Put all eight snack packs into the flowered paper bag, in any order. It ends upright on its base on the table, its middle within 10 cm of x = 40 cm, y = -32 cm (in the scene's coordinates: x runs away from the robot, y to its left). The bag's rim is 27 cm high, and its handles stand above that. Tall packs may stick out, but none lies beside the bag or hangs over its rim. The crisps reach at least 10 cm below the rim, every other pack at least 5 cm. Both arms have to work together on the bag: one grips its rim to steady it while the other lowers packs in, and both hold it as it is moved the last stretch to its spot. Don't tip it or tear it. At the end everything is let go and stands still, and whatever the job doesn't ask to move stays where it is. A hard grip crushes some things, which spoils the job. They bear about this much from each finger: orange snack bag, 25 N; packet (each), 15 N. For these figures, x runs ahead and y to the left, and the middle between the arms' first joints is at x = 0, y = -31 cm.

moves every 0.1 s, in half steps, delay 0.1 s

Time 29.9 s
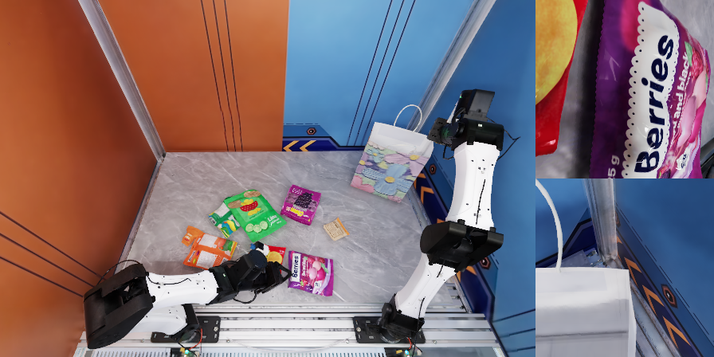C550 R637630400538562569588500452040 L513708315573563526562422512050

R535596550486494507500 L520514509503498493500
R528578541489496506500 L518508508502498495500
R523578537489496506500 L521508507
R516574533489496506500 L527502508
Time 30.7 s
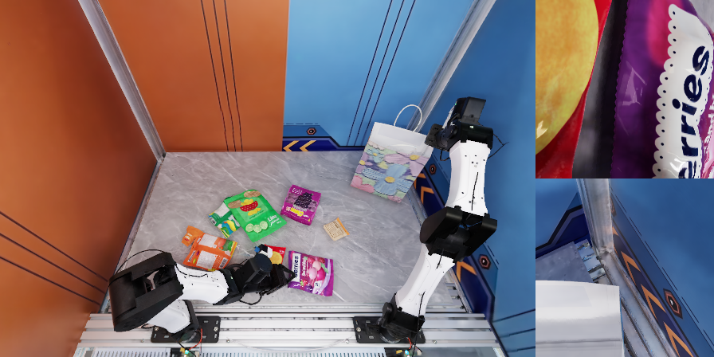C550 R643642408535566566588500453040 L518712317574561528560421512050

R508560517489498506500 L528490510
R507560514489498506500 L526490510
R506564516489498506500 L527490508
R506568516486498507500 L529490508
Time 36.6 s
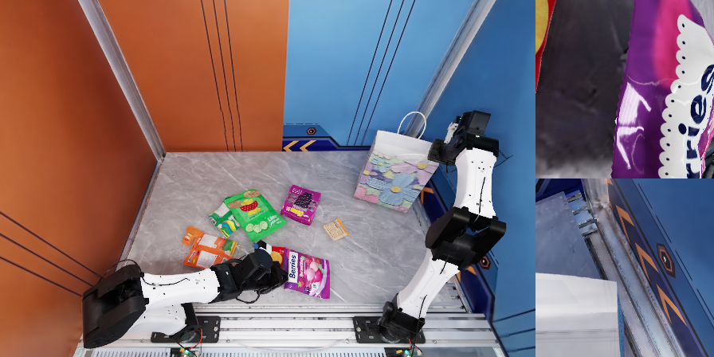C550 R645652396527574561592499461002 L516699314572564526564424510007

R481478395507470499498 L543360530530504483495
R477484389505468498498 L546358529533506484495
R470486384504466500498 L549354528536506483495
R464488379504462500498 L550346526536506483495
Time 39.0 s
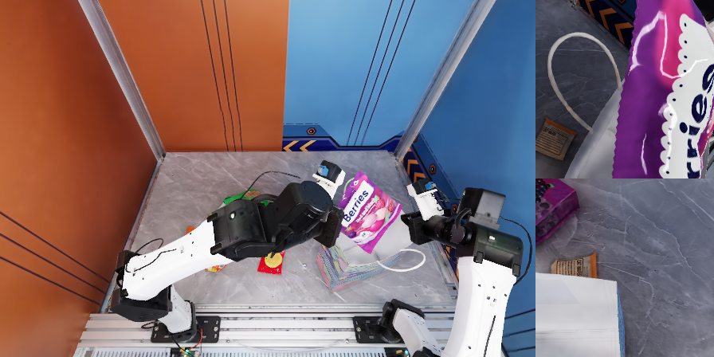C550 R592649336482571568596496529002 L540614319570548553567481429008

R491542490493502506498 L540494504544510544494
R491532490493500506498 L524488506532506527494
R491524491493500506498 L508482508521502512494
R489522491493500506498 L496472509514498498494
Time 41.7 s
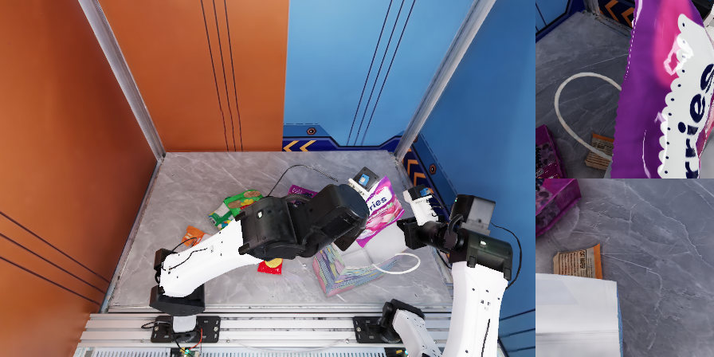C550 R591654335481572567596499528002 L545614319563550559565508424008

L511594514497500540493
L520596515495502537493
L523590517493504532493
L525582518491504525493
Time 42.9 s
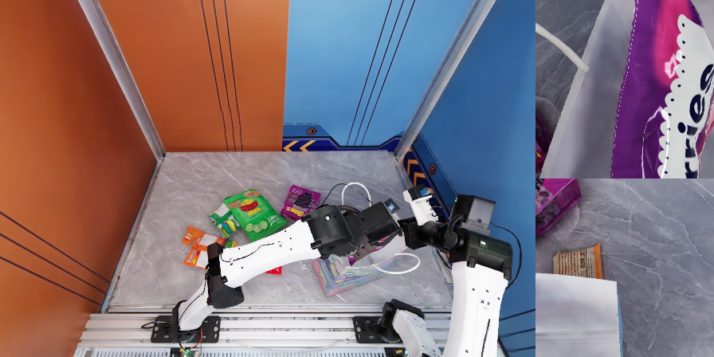C550 R591654335481572567596499528002 L561651327545575549554522418008

L519586511492516523493
L512576507492514518493
L507574505493510516493
L504578506490504517493
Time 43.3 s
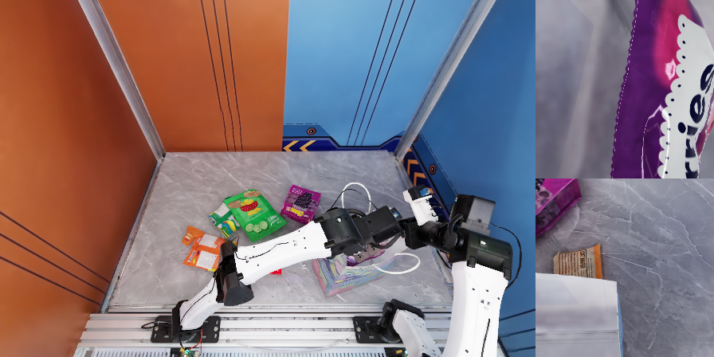C550 R591654335481572567596499528002 L565662328542579545547523415008

L502578505488498517493
L499568506489496515493
L495552507490496513493
L491534505491496509493
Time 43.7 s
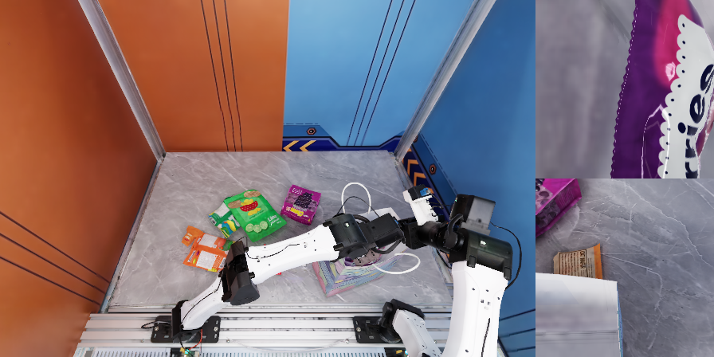C550 R591654335481572567596499528002 L567673328536583542545524414008

L489526506491494509493
L485526504493494510493
L483528503493496512493
L483530503494498513493
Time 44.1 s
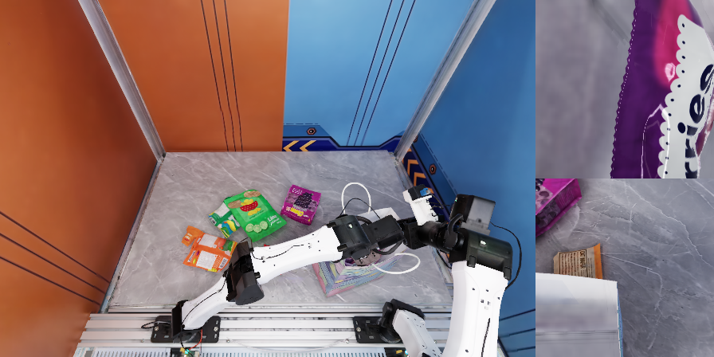C550 R591654335481572567596499528002 L568675328535584541546523414008

L483532503496500514493
L481530503496502514493
L481524503496502514493
L481524503496500514493
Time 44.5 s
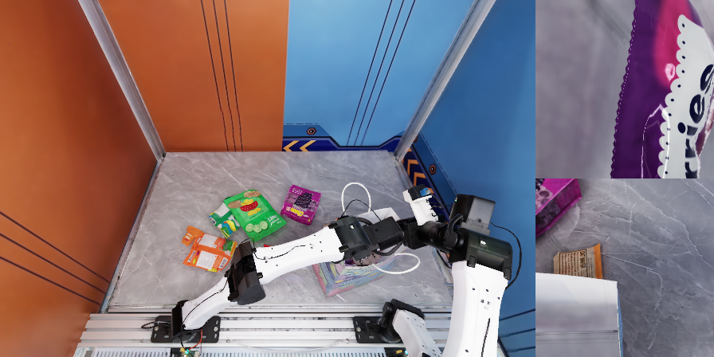C550 R591654335481572567596499528002 L568677328534585541545523414008

L481522503497500512493
L479520502497500512493
L479516502495500511493
L479514502495500511493
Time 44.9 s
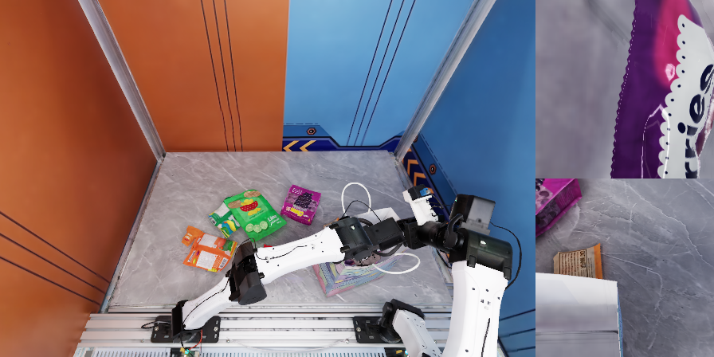C550 R591654335481572567596499528002 L568678328533585541545524414008

L479514502495500511493
L484512502497500507493
L491506500
L496502498
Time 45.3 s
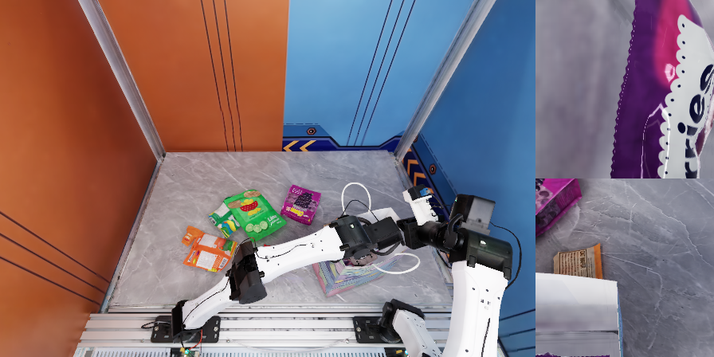C550 R591654335481572567596499528002 L566679329530587540544524414008

L497502497
L497502497
hold
hold
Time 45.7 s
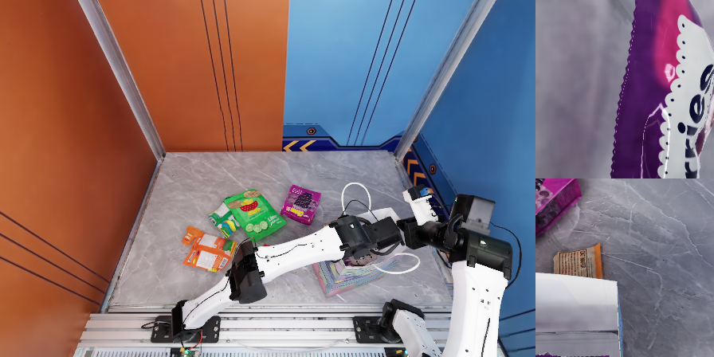C550 R591654335481572567596499528002 L565680329529587539544524413008

L500494500
L502490501
L502490501
L502490501
L502490501501500498515
L502490501501500498515
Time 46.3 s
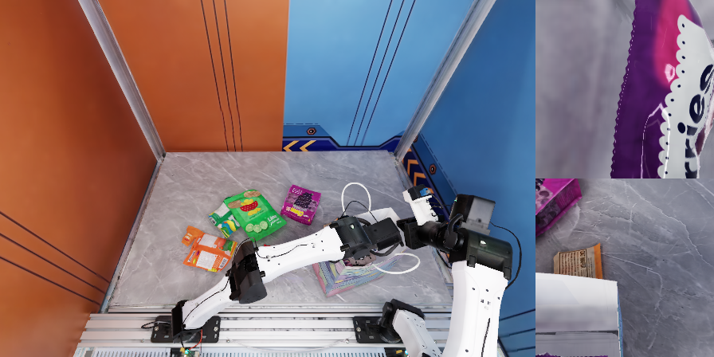C550 R591654335481572567596499528002 L565681329528588539544524413010

L502490501501500498512
L500492500
hold
hold
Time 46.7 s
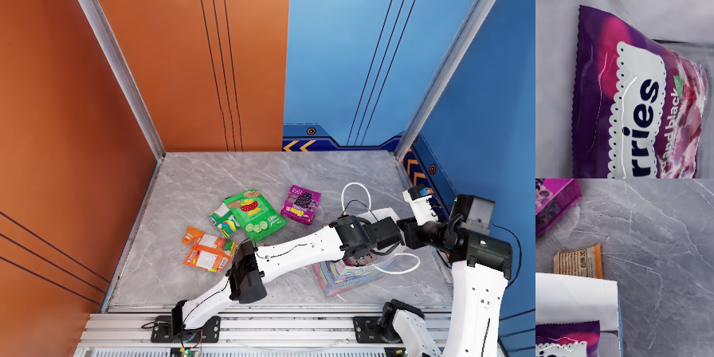C550 R591654335481572567596499528002 L566680329530587539544524413022

hold
hold
L495470498502500495500
L491440496506502487500
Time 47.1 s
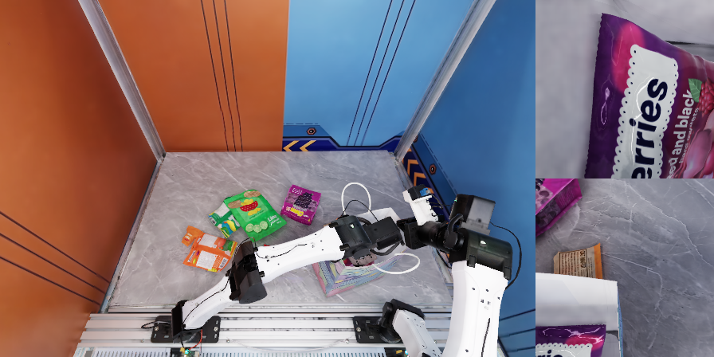C550 R591654335481572567596499528002 L566680329530587539544524413022

L485412495508502482500
L481392494511502476500
L483394495511498476500
L484408493511494481500
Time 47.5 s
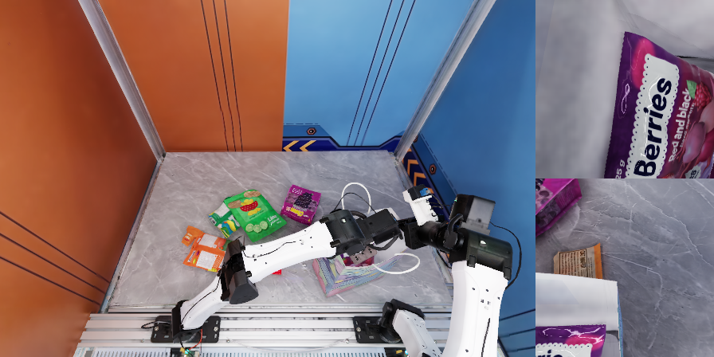C550 R591654335481572567596499528002 L563663328540582542546522414022

L480424491510490483500
L473424486510486483500
L454418484508482482500
L441414485508478482500
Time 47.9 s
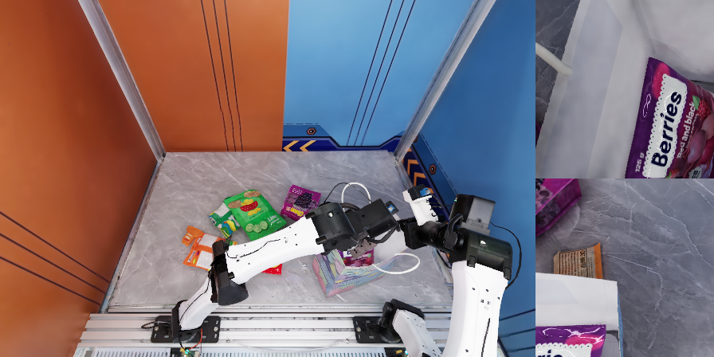C550 R591654335481572567596499528002 L559650327545575548552521417022

L418432498509470491500
L403452512508464497500
L381486526506456507500
L366510537504452515500
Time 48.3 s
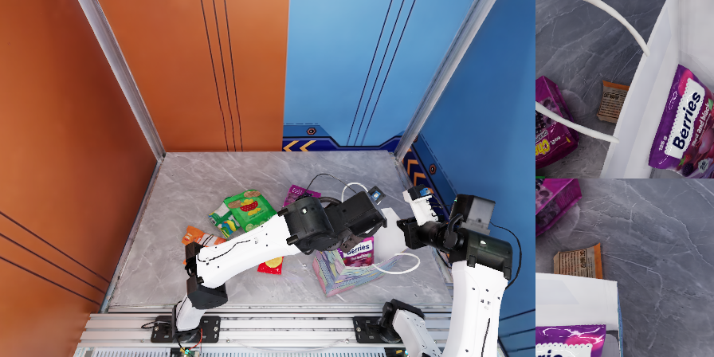C550 R591654335481572567596499528002 L546637327543570557564521426022

L355538541504448526500
L350556547504444530500
L352580542502446540500
L357596535501450547500
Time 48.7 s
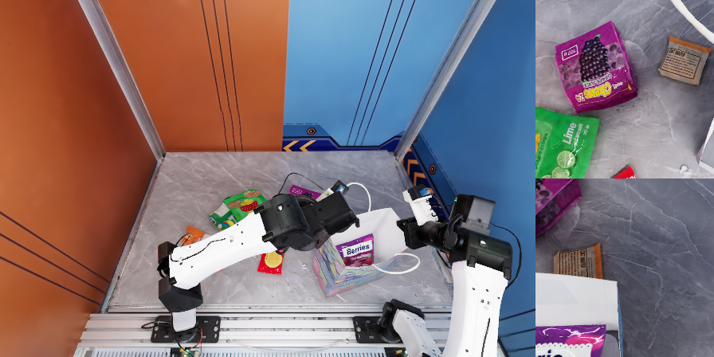C550 R591654335481572567596499528002 L523642333519573565576531443022

L363606529501454553500
L363610522499456556500
L366612515499460561500
L366612511500462564500
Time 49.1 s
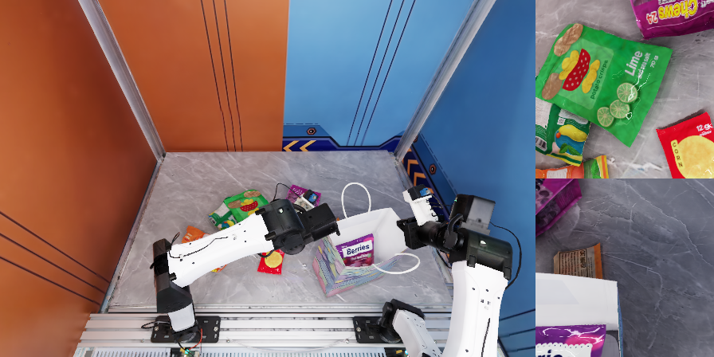C550 R591654335481572567596499528002 L504659336486576563576550457022

L368614507501466566500
L371614504502468569500
L384612505505472568500
L395612504505476568500
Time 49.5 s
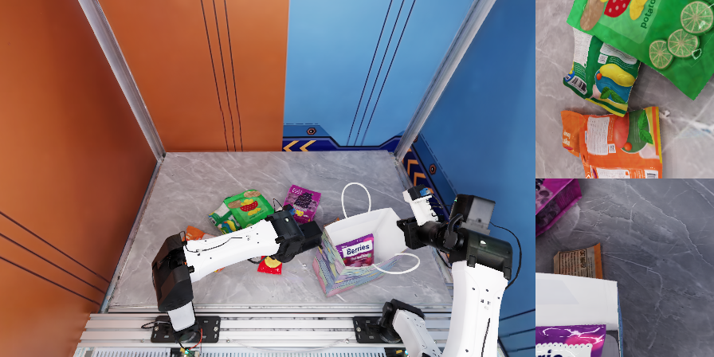C550 R591654335481572567596499528002 L486677337455569557564569467022

L407604503503482563500
L416592502504486554500
L442556503507492538500
L463530503506496527500
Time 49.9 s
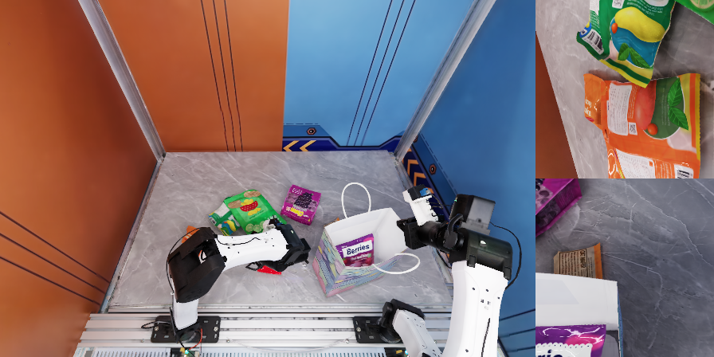C550 R591654335481572567596499528002 L474692337435556552549583472022

L477510503504500519500
L478506501503500519500
L477506498500500520500
L476506496500500520500
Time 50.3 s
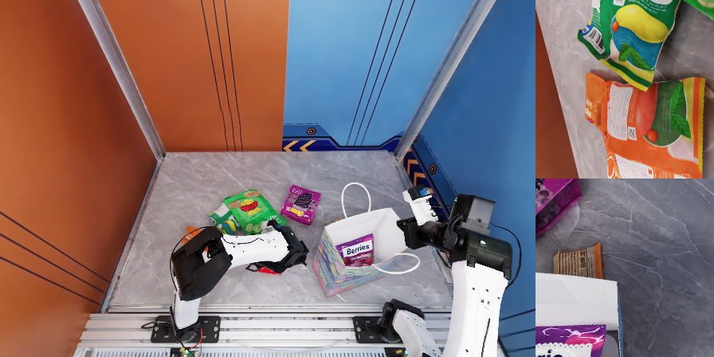C550 R591654335481572567596499528002 L475692338435554554549583475022

L476506496498500519500
L480502496497500516500
L488496497498500510500
L495496498
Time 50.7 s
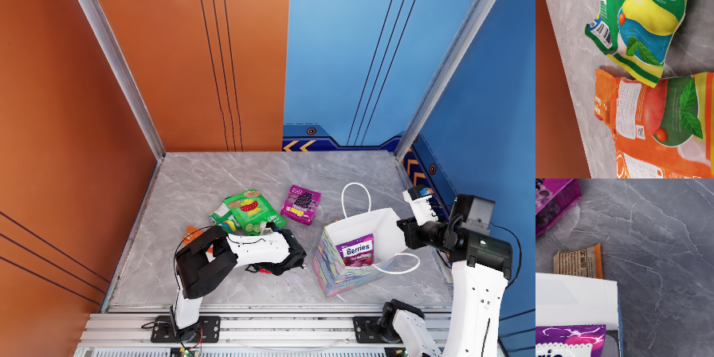C550 R591654335481572567596499528002 L472693337432549554543587475022

L497498497
hold
hold
hold
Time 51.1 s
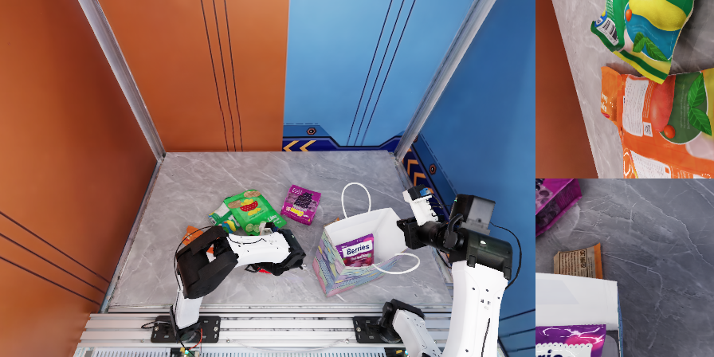C550 R591654335481572567596499528002 L471693337431549553542587474022

hold
L500530504498500499529
L498558510500500500529
L498578514501500498515
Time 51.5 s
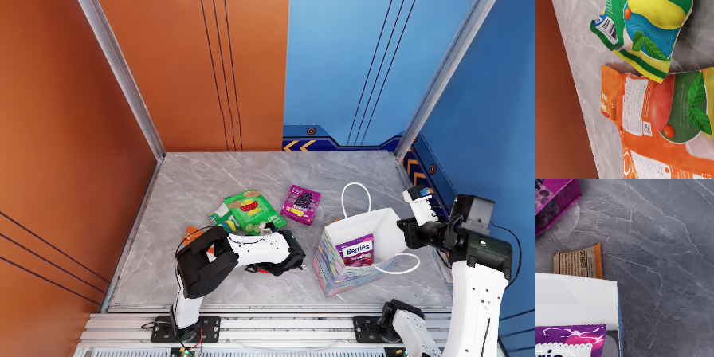C550 R591654335481572567596499528002 L471696337430548553540588474050

L501584518
L506570520504502491500
L508558521504502491500
L502540525504502491500
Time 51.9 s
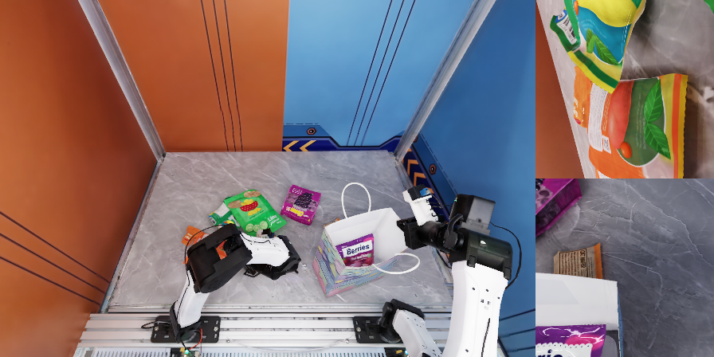C550 R591654335481572567596499528002 L469707338429547552539588474050

L492526527503502493500
L487514529503502493500
L490508528503504493500
L495500526503506493500
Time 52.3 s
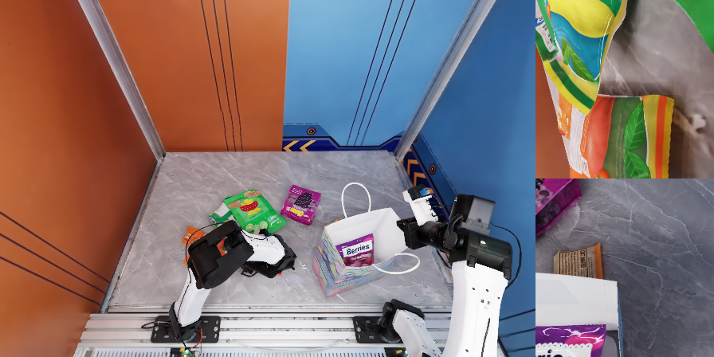C550 R591654335481572567596499528002 L465711341428547550539588473050

L504496521504506491500
L506490522507504490500
L504490521507504490500
L498490523506504492500
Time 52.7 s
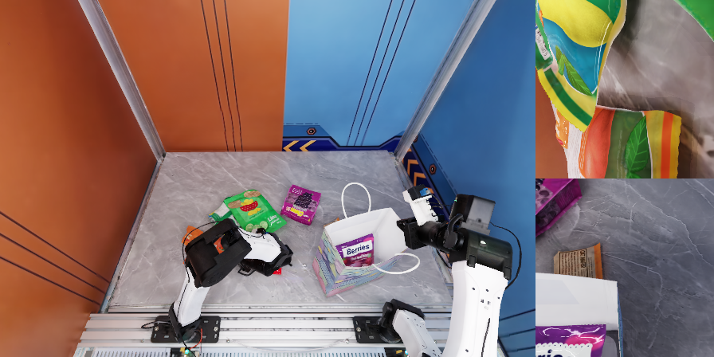C550 R591654335481572567596499528002 L463712342428548551539588473050

L497490523506504492500
L502490521506504492500
L508490517507504490500
L511490516506504492500
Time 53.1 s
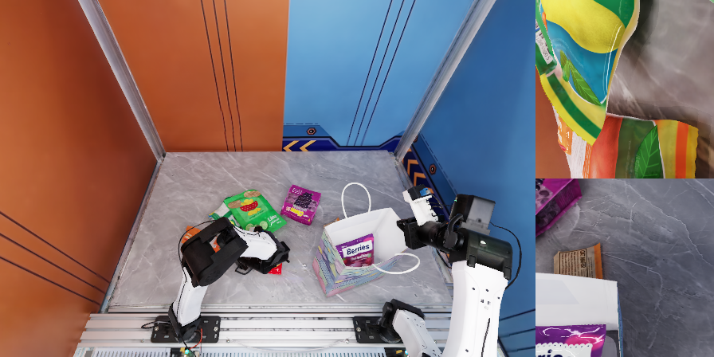C550 R591654335481572567596499528002 L461712344428548551539588472050

L511490514506502492500
L511490514506502492500
L511490514507502490500
L510490511506502492500
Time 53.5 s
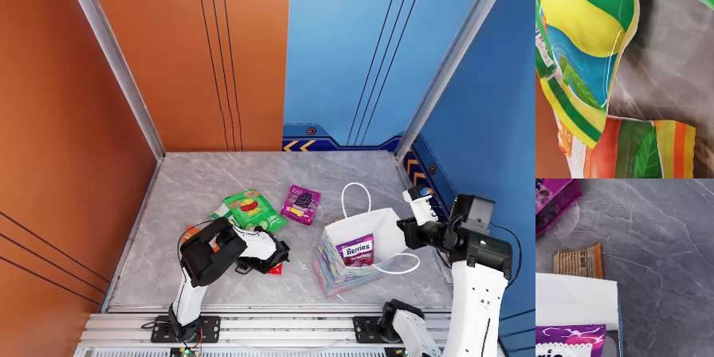C550 R591654335481572567596499528002 L462711344429549551540587472050

L509490509505502493500
L505496504
hold
hold
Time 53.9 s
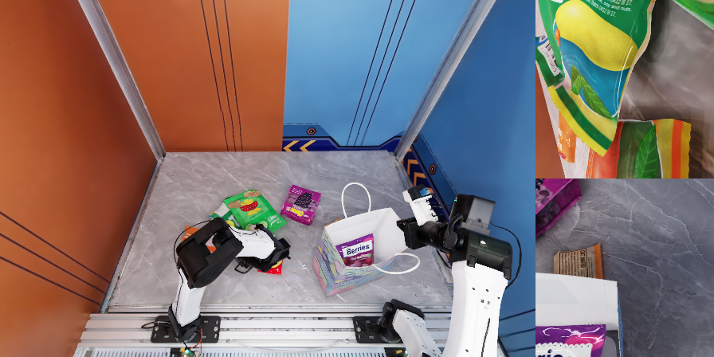C550 R591654335481572567596499528002 L463710345431550553542587473050

hold
hold
L500498500502500501460
L500498500502500501460
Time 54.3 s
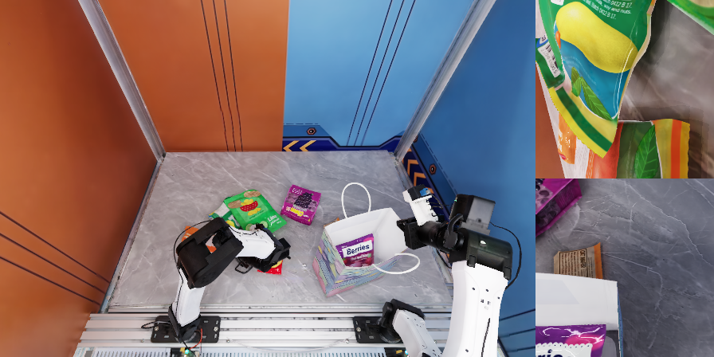C550 R591654335481572567596499528002 L463710345431550553542587474032

L500498500502500501477
hold
hold
hold
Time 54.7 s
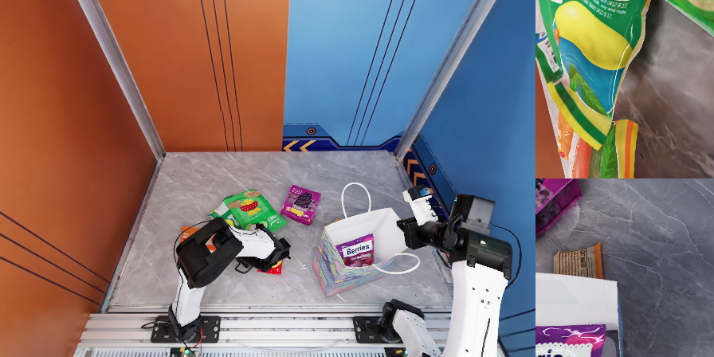C550 R591654335481572567596499528002 L463710346431549553542587474010

hold
hold
hold
hold
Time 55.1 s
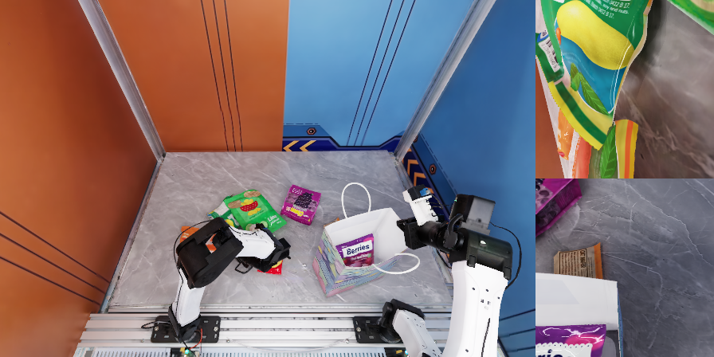C550 R591654335481572567596499528002 L462710346431549553542587475010

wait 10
L509494484
L519488471
L527472464
L528458462
L520440465496496500500
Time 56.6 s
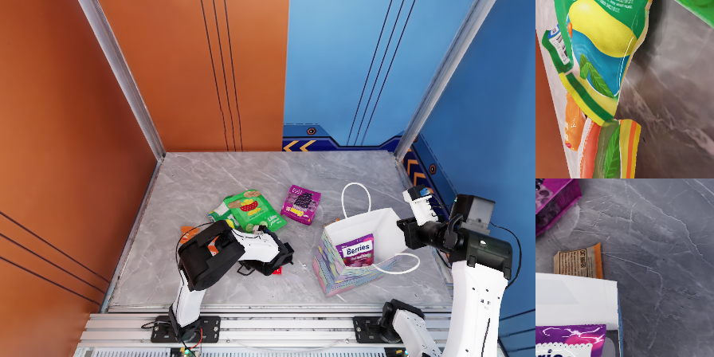C550 R591654335481572567596499528002 L467707342432548556542588476010

L511422465494494499500
L514402469494494493500
L517392471493494486500
L531388474491496470500
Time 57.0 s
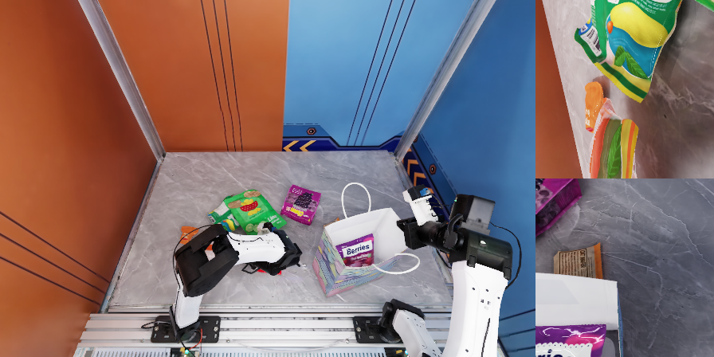C550 R591654335481572567596499528002 L472694340434551556546586477010

L540390474490496458500
L555388474487502440500
L569386474486508428500
L575382470485516421500
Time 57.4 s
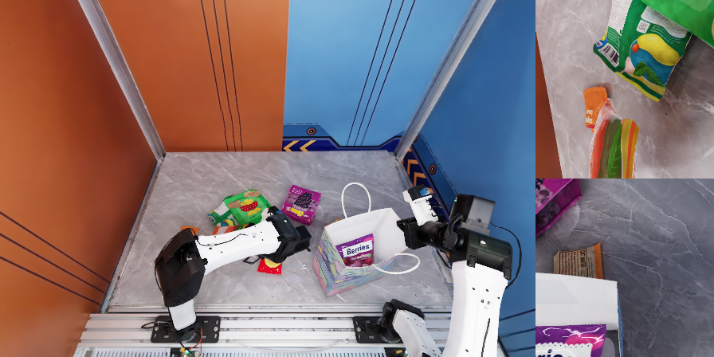C550 R591654335481572567596499528002 L481674339452567556570568479010

L583376467484524417500
L583370460486534417500
L587364457491540417500
L588354454495548417500
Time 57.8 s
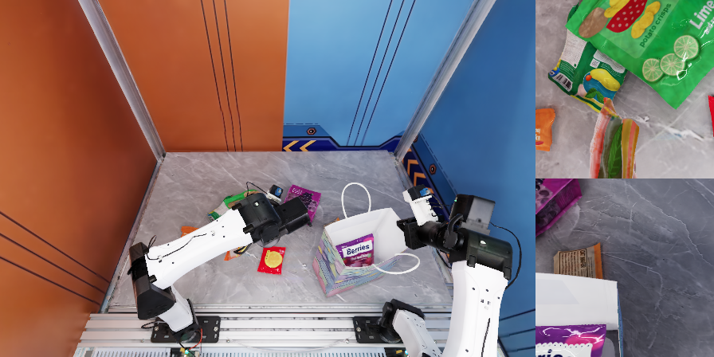C550 R591654335481572567596499528002 L490652335489581557589534469010

L593344454500552417500
L601336451506558417500
L608328449510562417500
L619330448516568420500
